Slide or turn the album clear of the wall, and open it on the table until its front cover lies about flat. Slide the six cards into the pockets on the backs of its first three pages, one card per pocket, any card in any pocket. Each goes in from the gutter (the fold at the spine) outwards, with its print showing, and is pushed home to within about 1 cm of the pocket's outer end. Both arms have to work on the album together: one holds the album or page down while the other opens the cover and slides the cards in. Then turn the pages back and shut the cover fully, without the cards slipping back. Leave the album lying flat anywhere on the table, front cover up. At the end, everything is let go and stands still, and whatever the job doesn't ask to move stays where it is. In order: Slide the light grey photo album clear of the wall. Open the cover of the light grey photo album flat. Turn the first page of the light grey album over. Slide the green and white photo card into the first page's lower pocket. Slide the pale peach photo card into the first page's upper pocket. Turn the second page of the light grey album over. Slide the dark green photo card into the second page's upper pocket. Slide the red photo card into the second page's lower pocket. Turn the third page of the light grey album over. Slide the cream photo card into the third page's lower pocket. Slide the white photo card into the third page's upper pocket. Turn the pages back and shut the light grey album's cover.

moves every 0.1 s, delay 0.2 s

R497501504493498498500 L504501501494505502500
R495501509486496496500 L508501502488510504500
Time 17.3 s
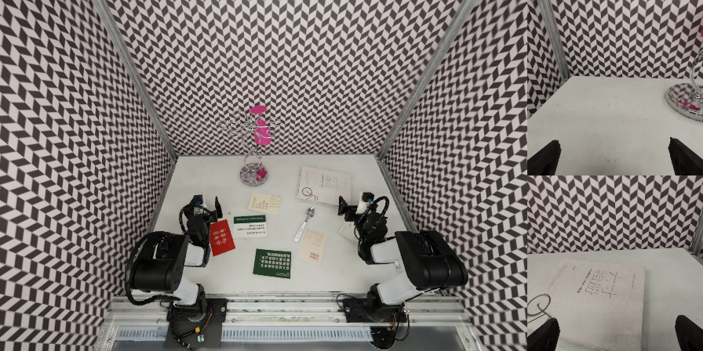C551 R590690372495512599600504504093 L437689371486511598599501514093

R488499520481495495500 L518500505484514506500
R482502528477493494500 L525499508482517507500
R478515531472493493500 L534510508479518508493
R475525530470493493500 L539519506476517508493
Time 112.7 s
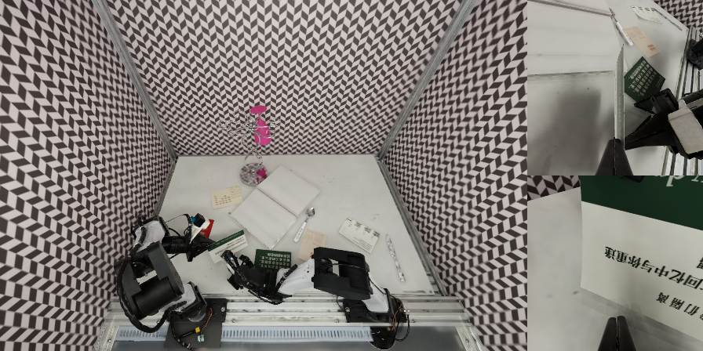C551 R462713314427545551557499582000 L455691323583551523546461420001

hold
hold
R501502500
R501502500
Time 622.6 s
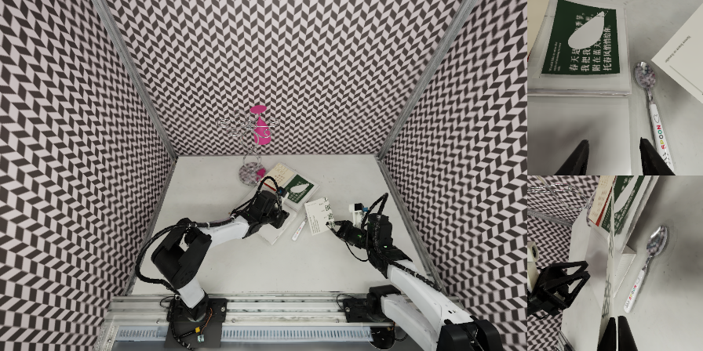C551 R557691342435542563557582505001 L519699360558565549574484434046

R487485524504523511500 L479495504505516499509
R485485525505524512500 L479496504506518499509
R474486522505523513500 L473498507506520499505
R485486521505520511500 L479498507504515499500
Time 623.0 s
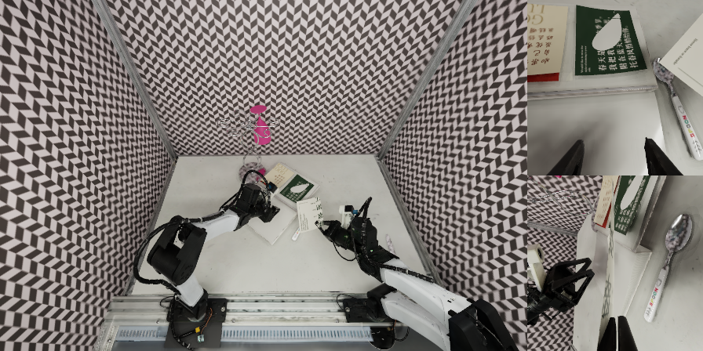C551 R547691344438539568551586497001 L509699367562563547568487428055

R486481523506522513500 L482501506504518499507
R483476524507523515500 L482504507504519500507
R471478522507523517500 L476507509505521500500
R480475521508520515500 L480506506503517500500
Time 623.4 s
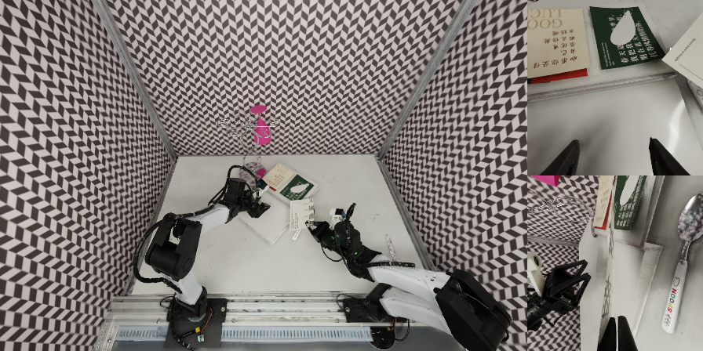C551 R539694345444538574546588490001 L499700372565562544561492421062

R481473523508522517500 L482509503504520499500
R478474522508524519500 L483511503505523499500
R473479520506523519500 L482513504505523499500
R472483518505524520500 L482519502506523500500
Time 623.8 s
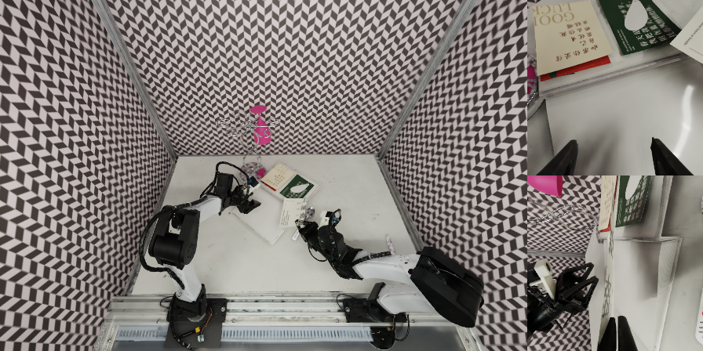C551 R528694348452532581536592485001 L489703379569562537549498413063

R478483518505525521500 L490520495506525500500
R482485516505523520500 L497517491505524499500
R487490514504523519500 L501514489503518497500
R492492512504522518500 L504510488501512495500
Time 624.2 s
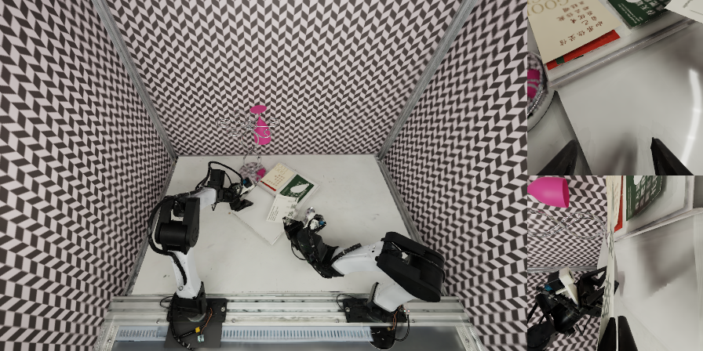C551 R517694350459527587524595482001 L482710383571564530535505406063

R493494510504520516500 L505507488500508495500
R496494508503518514500 L506507490499506494500
R500493506503515511500 L505505491498504494500
R501495506503515511500 L505507491498504494500
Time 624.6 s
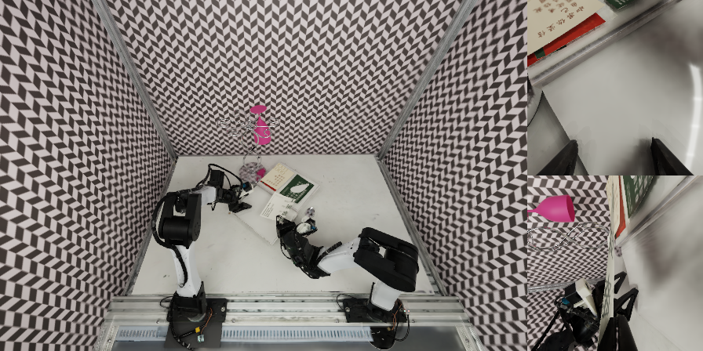C551 R512694352468522592510598480001 L482713382573564525526508404063

R501499504503515511500 L504508491498503495500
R500503504502515511500 L504509491498503495500
R501503503502515511500 L504511490497503495500
R502501503502514511500 L504511490497503495500
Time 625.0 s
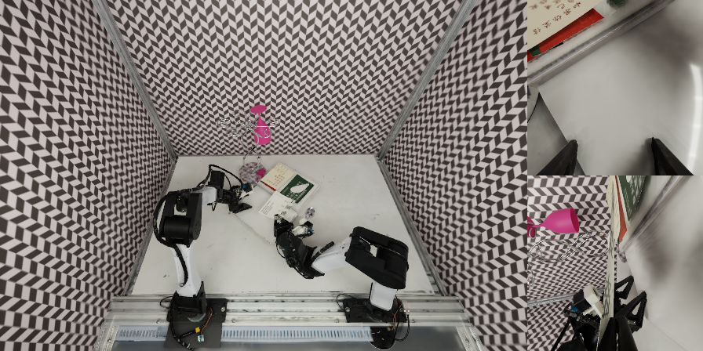C551 R511695353475519595500598480001 L482715383573564525525509404063

R503499503503512509500 L504510490497503495500
R504498502503510507500 L503510489497503495500
R504497502503508505500 L503510489496502496500
R503496501503507504500 L502510488496502497500
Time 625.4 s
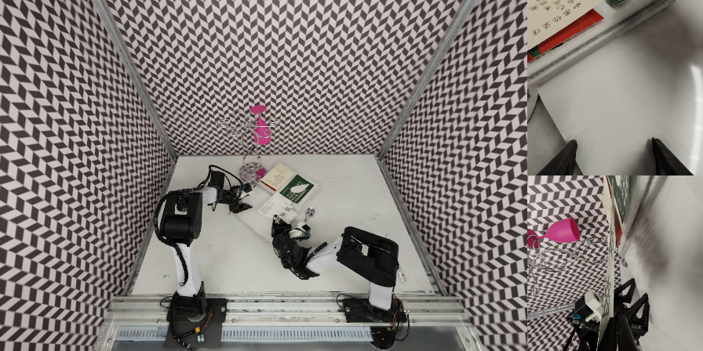C551 R510696354480518596493598480001 L482715383574562525525509404063

R502497501502506503500 L502511488496502497500
R502497501502506503500 L502511488496502497500
R502498501502505502500 L502510489496502498500
R503499501501504501500 L502510489495502499500
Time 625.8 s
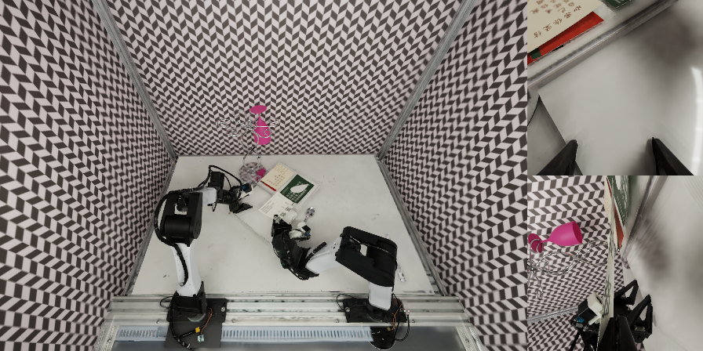C551 R510696354482517597490598481001 L482715383575561525524510404063

R503500500501503500500 L501510490495501500500
L500510491495501501500
L498509493496500502500
L498509495497500503500
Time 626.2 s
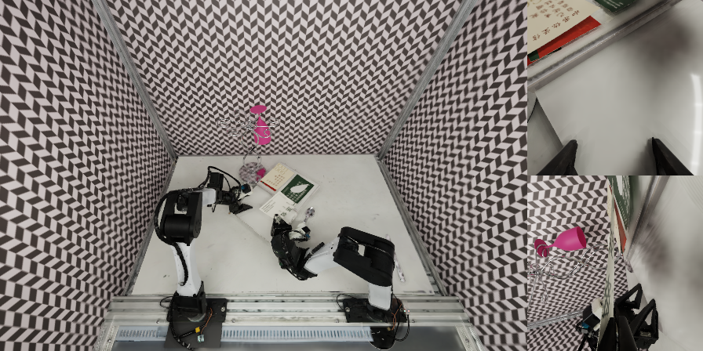C551 R511695354486515598488598483001 L483715382578558524523509403063

L498508495497499503500
L498508495497499503500
L498508495497499502500
L498508496497499502500
L498507496497499502500
L498507496497499503500
L498508496497499503500
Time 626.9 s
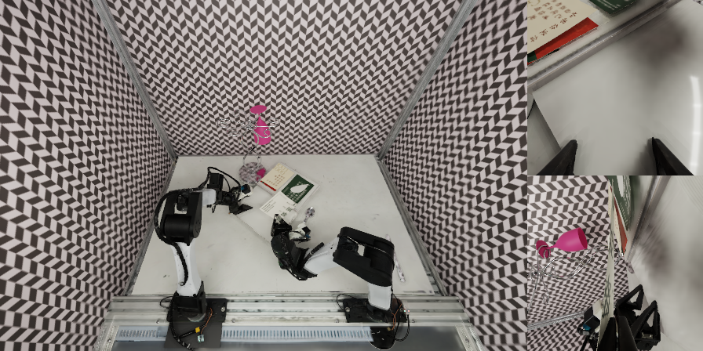C551 R511695354487515598487598484001 L483715382579557524523508403063

L498508496497499503500
L498507496497499503500
L498507496497499503500
R500505500 L498511496497499503500
R501510499500501499500 L498514496497499503500
R501514499 L498514496497499503500
R501514499501501499500 L498514496497499503500
R502507499 L498514496497499503500
R503505499502501500500 L498514496496499503500
R503505499 L498514496496499503500
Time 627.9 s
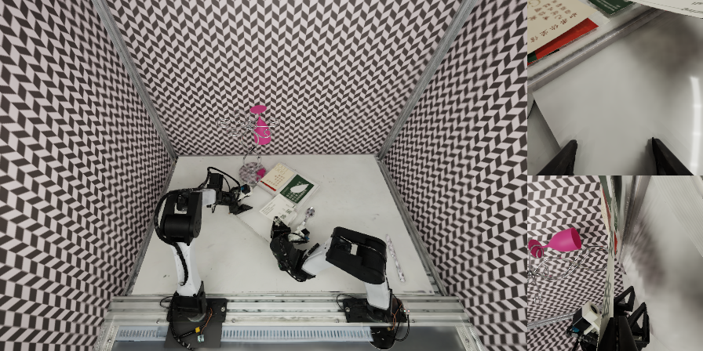C551 R511700354487516598489598483001 L483715382579557524523509403063

R504508499502501499500 L498514496496499504500
R505507499 L498514496496499504500
R505508499 L498514496496499504500
R506511499501501497500 L498514496496499504500
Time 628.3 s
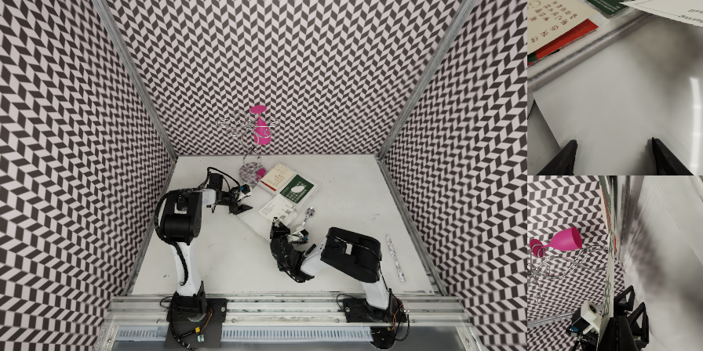C551 R510701354487513598488598485001 L483715382579556524523508403063

R506513499501501497500 L498514496496499504500
R506512499500501497500 L498513496496499504500
R506510499 L498514496496499504500
R506510499 L498514496496499504500
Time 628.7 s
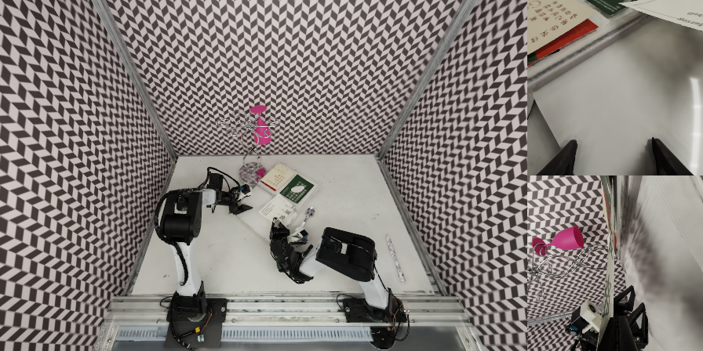C551 R510702354487511599489599488001 L483715382579556524523508403063

R506510499 L498514496496499504500
R506510499 L498514496496499504500
R506510499 L498513496496499504500
R506510499 L498514496496499504500
R506509499 L498514496496499504500
R506509499 L498514496496499504500
R505509499 L498514496496499504500
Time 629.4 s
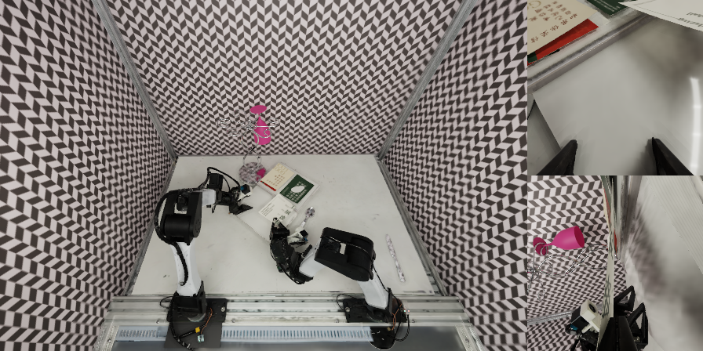C551 R510702354487510599489599488001 L483715382579556524523508403063

R504509499 L498514496496499504500
R503508499 L498514496496499504500
R503507500 L498514496496499504500
R503507500 L498514496496499504500
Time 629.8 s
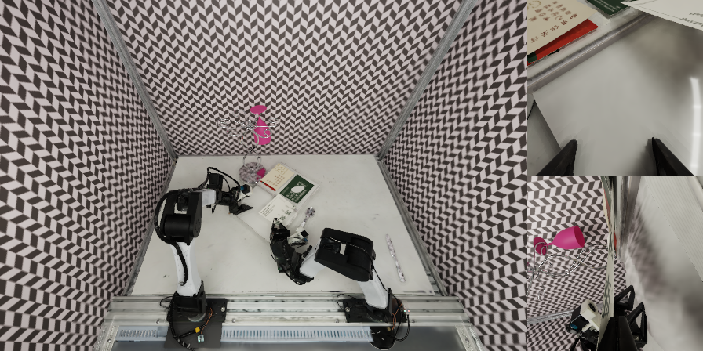C551 R510703353486510599489599488001 L483715382579556524523508403063

R503507500 L498514496496499504500
R503506500 L498514496496499504500
R503506500 L498514496496499504500
R502506500 L498514496496499504500
R502506500 L498513496496499504500
R502506500 L498514496496499504500
R502506500 L498514496496499504500
R502506500 L498514496496499504500
R502506500 L498514496496499504500
R502506500 L498514496496499504500
R504506503 L498514496496499504500
R506507506499502498500 L498514496496499504500
R508507508 L498514496496499504500
R509507509 L498514496496499504500
R511507511500502498500 L498514496496499504500
R512508513500502497500 L498514496496499504500
R513508514501502497500 L497514496497499505500
R511508511500501497500 L497514496497499505500
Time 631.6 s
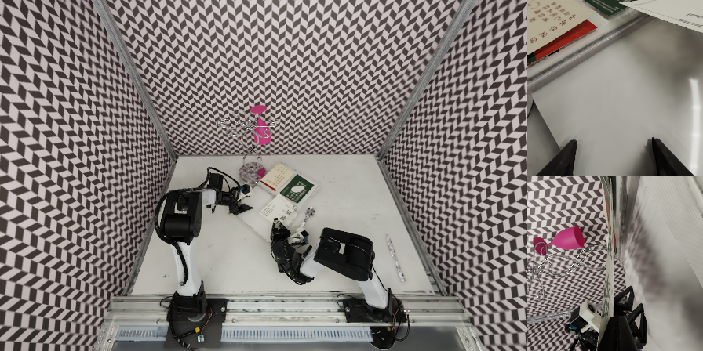C551 R511703354487510599489599489001 L483715382580556523522508403063

R504507505 L497513497497499505500
R501506502 L497514497497499505500
R500506502 L497513497497499505500
R500506502 L497513497497499505500
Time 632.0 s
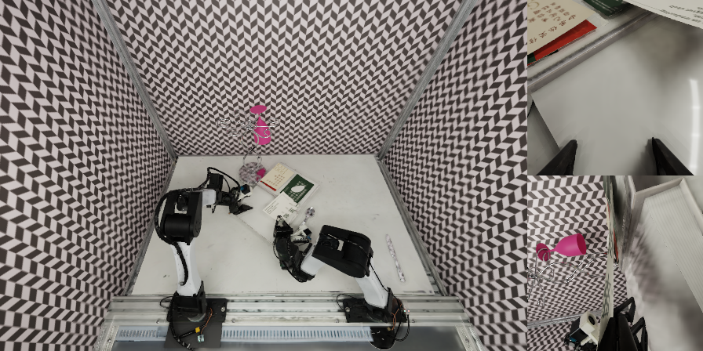C551 R514703357490509599490599490001 L483715382580556523522508403063

R500506502 L497513497497499505500
R500505502 L497513497497499505500
R500506502 L497513497497499505500
R500505502 L497514497497499505500
R500505502 L497513497497499505500
R500505502 L497513497497499505500
R500505502 L497513497497499505500
R499505502 L497513497497499505500
R499505502 L497514496497499505500
R499505504 L497514497497499505500
R499505506 L497514497497499505500
R498505508 L497513497497499505500
R498506508 L497513497497499505500
R498505507 L497514497497499505500
R498505507499498498500 L497514496497499505500
R498505507 L497513497497499505500
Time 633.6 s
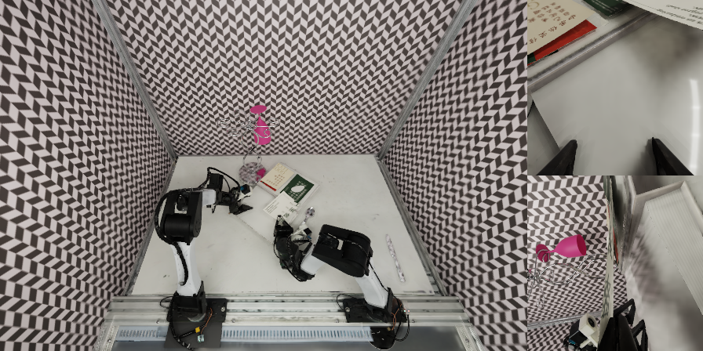C551 R514704357490508599491599491001 L483715382580556523522508403063

R498505506 L497514496497499505500
R497505504 L497514497497499505500
R496504503 L497514497497499505500
R496504503 L497513497497499505500
